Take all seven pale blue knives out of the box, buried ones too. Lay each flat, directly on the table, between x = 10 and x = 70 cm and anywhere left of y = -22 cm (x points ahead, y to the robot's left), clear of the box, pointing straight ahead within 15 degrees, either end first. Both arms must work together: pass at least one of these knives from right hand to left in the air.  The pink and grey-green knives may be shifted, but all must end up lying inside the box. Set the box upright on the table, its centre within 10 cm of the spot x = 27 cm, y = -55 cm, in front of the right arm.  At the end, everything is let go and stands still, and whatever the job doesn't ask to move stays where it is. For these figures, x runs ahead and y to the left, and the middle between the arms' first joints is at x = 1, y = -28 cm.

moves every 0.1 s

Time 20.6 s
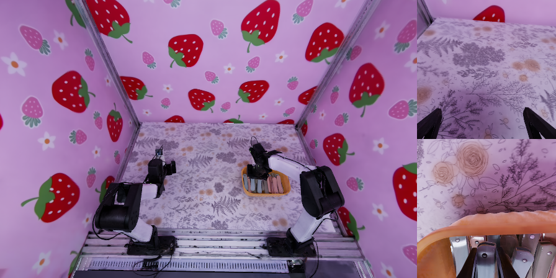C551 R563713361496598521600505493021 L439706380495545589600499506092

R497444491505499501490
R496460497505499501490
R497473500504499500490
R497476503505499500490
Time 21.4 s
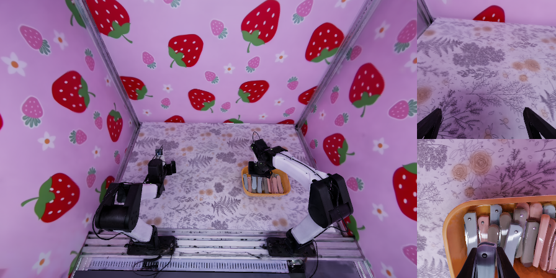C551 R562702360496597524600506493021 L439706380495545589600499506092

R499491503503499500490
hold
R501502500
R500502500
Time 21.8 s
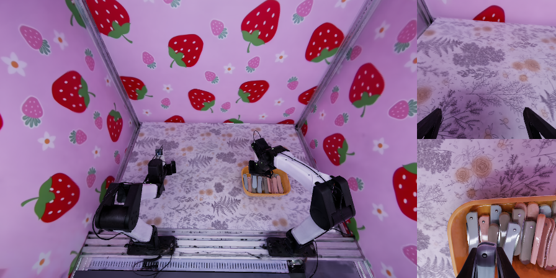C551 R562700360496597525600506494021 L439706380495545589600499506092

R500502501
R500502501
hold
hold
hold
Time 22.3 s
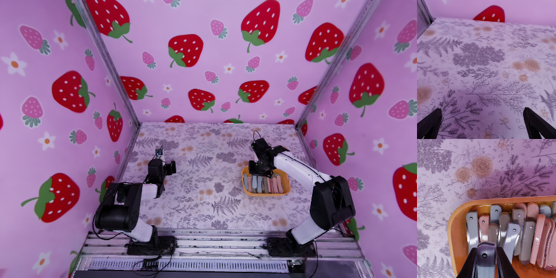C551 R562700360496597525600506494021 L439706380495545589600499506092

hold
hold
R493496500500501506490 L506495497498503495460
R487490499500500512490 L512491493496505489460
R479483498501500520490 L520484490494508483471
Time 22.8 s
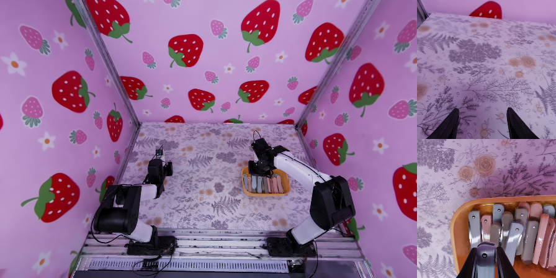C551 R560700359492597524599509495021 L442706378500547588600495503051

R472475498501500526490 L525478490493510478491
R469470499502501529490 L527479489492511476495
R467470498502501531490 L528483486489511475500
R465474497502501532490 L530486483488512475500
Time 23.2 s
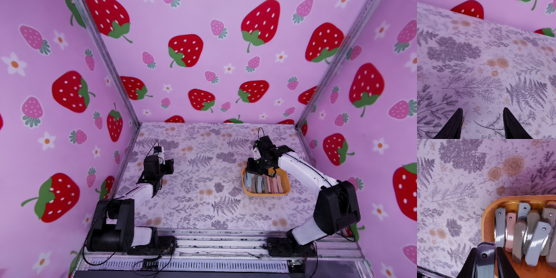C551 R552694359469592526594533496021 L448699375518550585596474494045

R465477495501500532490 L530485482488512474500
R465481493500500532490 L530482482488512474500
R464482494500500532490 L530480483489513474500
R463482496501500533490 L531478483489513474500
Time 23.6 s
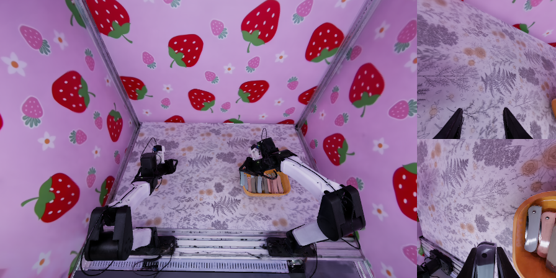C551 R543691358446580525582557494021 L456695371539552576587452489045

R462481497502500533490 L532478482490513473500
R461480498502499534490 L534478481490513473500
R461479499503499534490 L534477480490513473500
R459478498504498535490 L535477481491512473500
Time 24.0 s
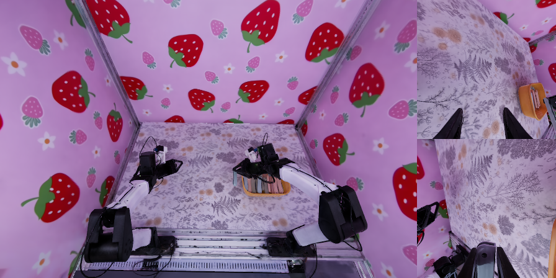C551 R535691357427563527564577492021 L465691366559548565571431487045

R458477497505498535490 L536476481492512474500
R459475498505498535490 L538478480492513474500
R460474499505498535490 L540481479493513474500
R461476500505498534490 L542485477493514473500
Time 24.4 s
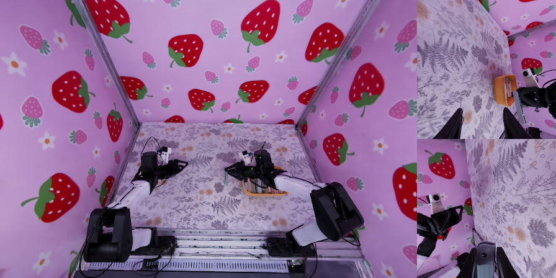C551 R524690356413540528540591492021 L475688361575538555552415489045

R463476498505498534490 L543488475492513473500
R466473498506498533490 L542488477492513473500
R471470497507498532490 L540486479493513474500
R481469497507499525490 L528485487496509480500
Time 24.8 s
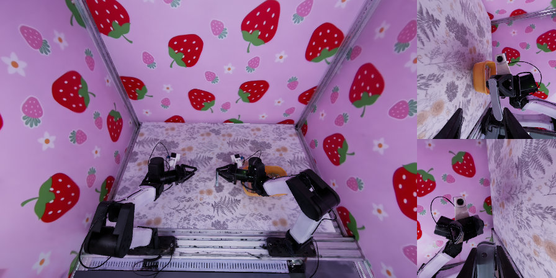C551 R513691357406518528516598491021 L487688353587524542529404495045

R492470497507499517490 L524483489498508482500
R499473497507500511490 L522482490500507484500
R501481496505500507490 L523486488499508485500
R501488495504499505490 L519487489499507487500
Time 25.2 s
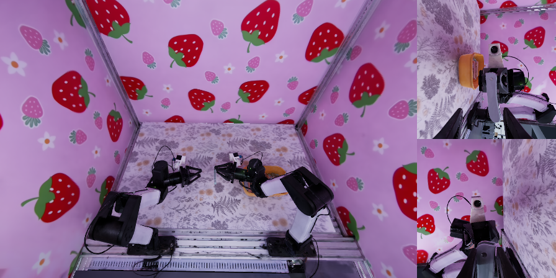C551 R511686357404507528506600495021 L494687350592514536515401499045

R502491495503499504490 L515486492500506488500
R501494495503499503490 L512487492501505490500
R501497496 L512489492501504491500
R500498498 L511490491501504492500
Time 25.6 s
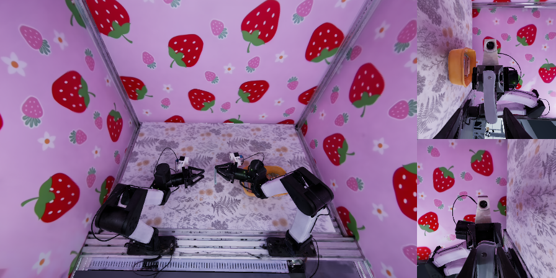C551 R511684356404504528503600498021 L498685348594506533506400500045

L511491492501504493500
L510492493501504493500
L508494494501503494500
L505495495501502496500
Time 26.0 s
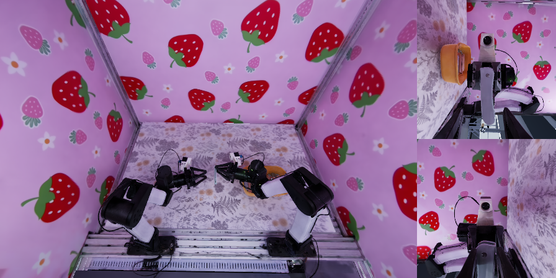C551 R511683356404503528503600499021 L500684347595501530501400502045

L502494496501501497500
L501495497
L501497497
L501498497
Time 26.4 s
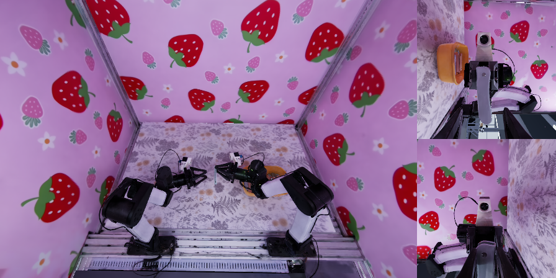C551 R511683356404503528503600499021 L500683347595499530499400501045

L502499497
L501500498
hold
hold
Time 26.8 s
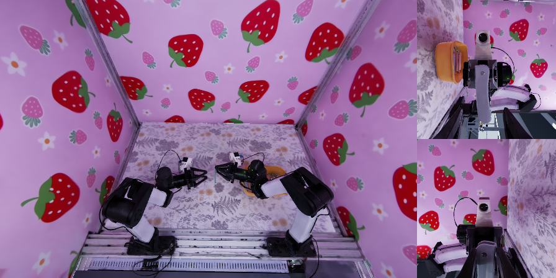C551 R511683356404503528503600499021 L501683346596499529498400500045

hold
L509501500498501500500
L517501501497501500500
L521500501496501500500
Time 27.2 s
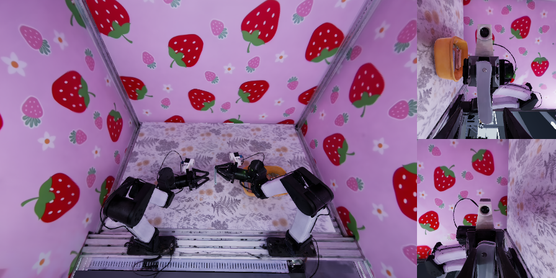C551 R511684356404503528503600498021 L504684344596499526499400502045

L517498506
L513498509498498501500
L510500509498497501500
L510501508498498501500
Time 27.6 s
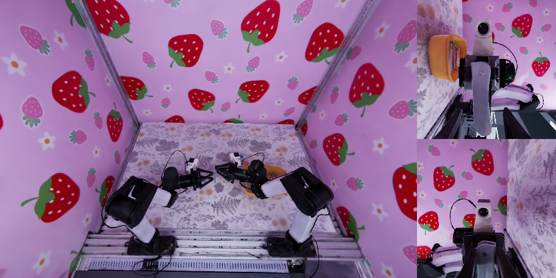C551 R511684356404504528503600498021 L508683344597499526499400503045

L510501507498498501500
L510500507
L510499507
L508499507
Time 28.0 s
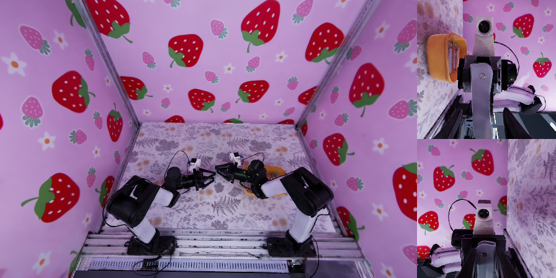C551 R511684356404504528503600498021 L511683344597500526499400503045

L505500507
L503500507
L502500506499498500460
L502500506499499500460
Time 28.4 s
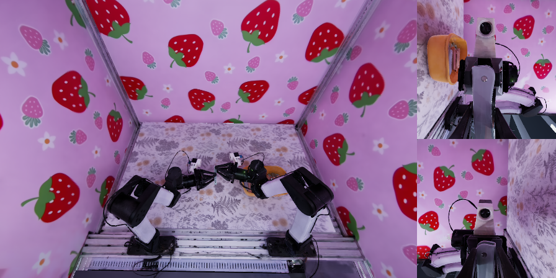C551 R511684356404503528503600498021 L512683345596500527499400504023

L502499505499499500476
L502498505500499500478
L502498504500499500478
L502498504500499500478
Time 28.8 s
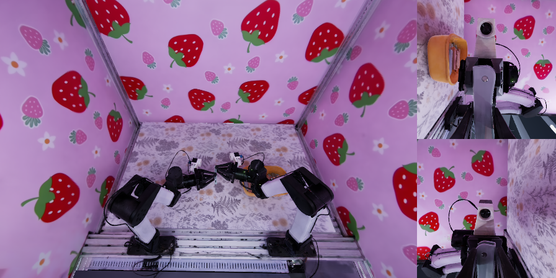C551 R512684357404504529503600498021 L512684345596501527499400505022

L501498503
L501499503
R499500498 L500499502
R499500498 L500498502
R499500497 L500498502
R499500497 L500499502
R499500498 L500499502
R499500497 L500498501
R499500497 L500498501
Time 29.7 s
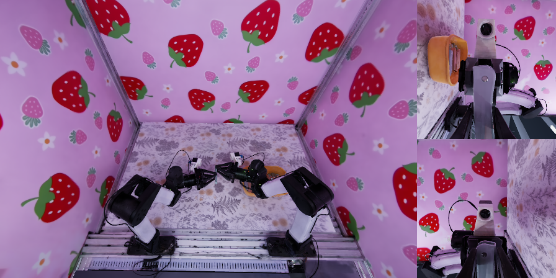C551 R512684357405504529503600498021 L512684346596501527500400505022

R499500497
R499500497
R499500497
R499500497
R499500497
R499500497
R499500498500499500514
R499500497500499500513
R499500497500499500511
R498498496 L499502499
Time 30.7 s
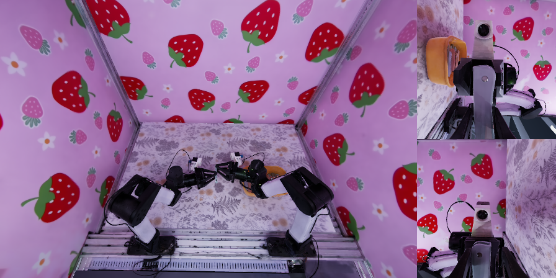C551 R512684358405504531504600499034 L513683346596500528499400504022

R498498495 L499502499
R498498496 L499502499
R498498496 L499502499
R499498496 L499502499
R514499496499498499500 L499502499
R529500496499498496500
R530500496499498496500
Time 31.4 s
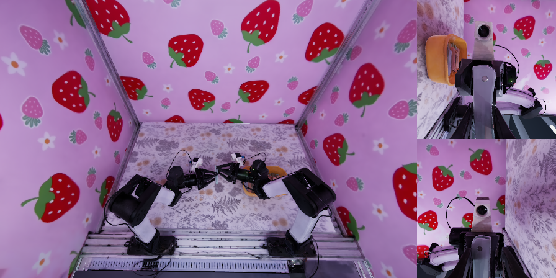C551 R514684354403505525505600498034 L513683346596501528499400505022

R533503501500500489500 L484502500500500503490
R536507514500506482500 L469504497500502505490
R533508520500510483500 L471504495500503505490
R531511521500511479495 L474511487500506512490
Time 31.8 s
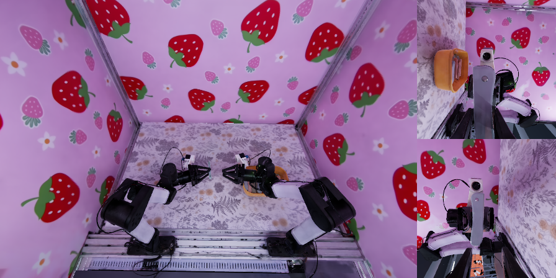C551 R520683350403515518515599501032 L504682351594503535502400503022

R530518521499511474495 L478521482498508519490
R535520521499511470500 L476526481497508524490
R539520521500511467500 L475528485497507526490
R542524518500512465500 L476534483495508528490
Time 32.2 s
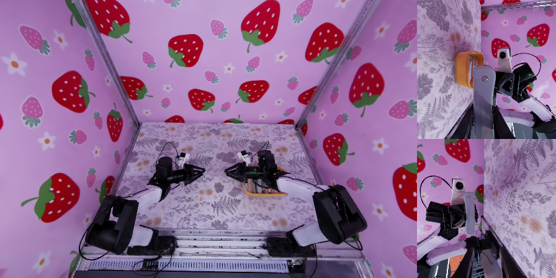C551 R524684351407534517534594503029 L497684351592521534523403500022

R544528515499511463500 L476538479493508529490
R547529512499511462500 L473537478493506529490
R549526512500511461500 L472533478494506528490
R550524511501510461500 L472530480495505528490
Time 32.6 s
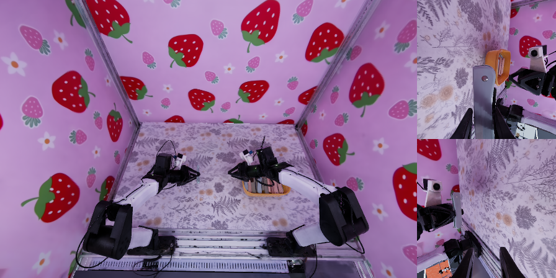C551 R530689351420557518558581502029 L489693349582548532550413502022

R551522511502509460500 L472527482496505528490
R552521510502509460500 L471525483497505528490
R553521509501508460500 L470524484497505527490
R553522507500508459500 L470523485497504527490
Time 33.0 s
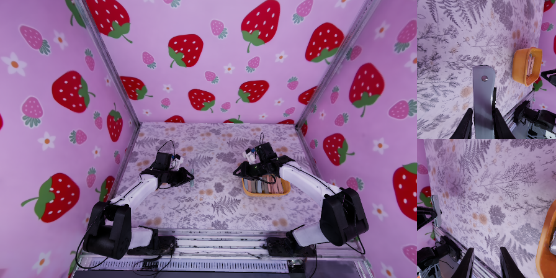C551 R537691352438576520578562504029 L480699348566569531572431501022

R554523506500508459500 L470522486497504527490
R555524506500507458500 L470522487497503527490
R557524506501507458500 L471521487497503527490
R555530507501507461500 L471521488497503527490
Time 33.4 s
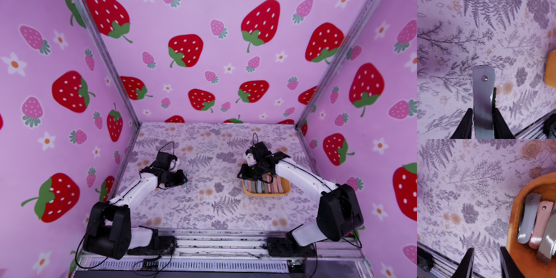C551 R544697351462591519593538504029 L471705348544584532588453501022

R552534507502507465500 L472521488496504527490
R546526508502507472500 L471521489496503527490
R540518507502507479500 L471521490496503527490
R535509508502507484500 L472526489496503526490
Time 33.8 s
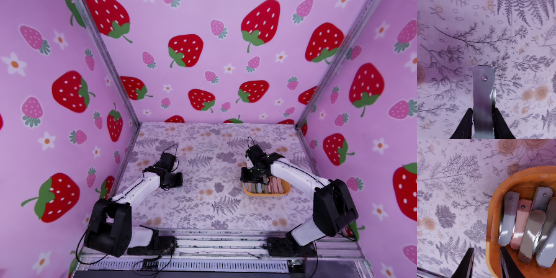C551 R548703351477595519597523505029 L462710347521592532598478500022

R532505508502507486500 L473531489496503525490
R530505507502507487500 L479538488496502519490
R530505507501507487500 L486543488496502513490
R527505505501506488500 L492531490497502507490
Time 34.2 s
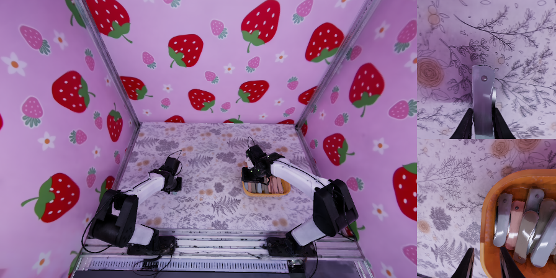C551 R550703351481596520598519503029 L456720346503595530600497500022

R523504504500505490500 L498517494498502503490
R517502504501504493500 L501506496499502500514
R511501503501502495500 L502505494498502499512
R505499502501501497500 L502506491497502499511
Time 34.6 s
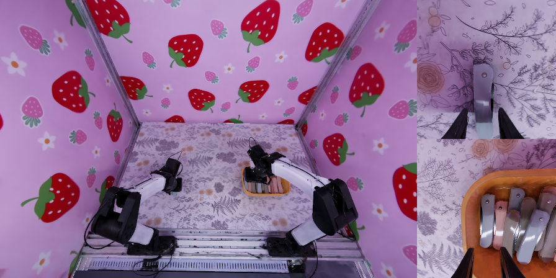C551 R555704352488597521599512500029 L456721347502595532600498500034

R502499501 L501507489496502500500
L501507489496502500500
R498499501 L501506490496502500500
R498499501 L501503493497501499500
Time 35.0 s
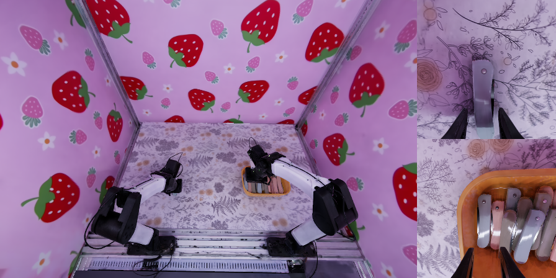C551 R556704352490597521599510500029 L455722346502595531600499498034

R498499501 L501502494497501499500
R498499501 L501488495
R498499501 L499474496
R498499501 L489463500501500500500
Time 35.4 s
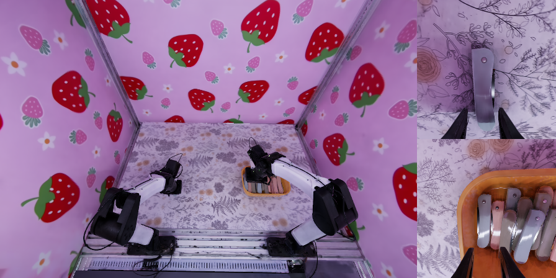C551 R556704352490597521599510500029 L455721343502596527600499497034

R498499501 L479455505505500499500
R498499501 L474461504505500500500
R498499501 L466469500503500500500
R498499501 L465473500503501500500
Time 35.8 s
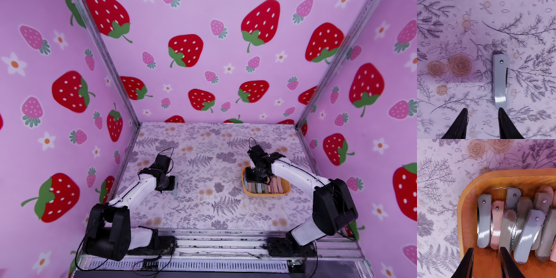C551 R556704352490597521599510500029 L447710344502595531600498499034

R498499501 L464475501504502500500
R499499502 L465472503506503500500
R499499502 L468472505507504500500
R499499502 L472474505507504500500
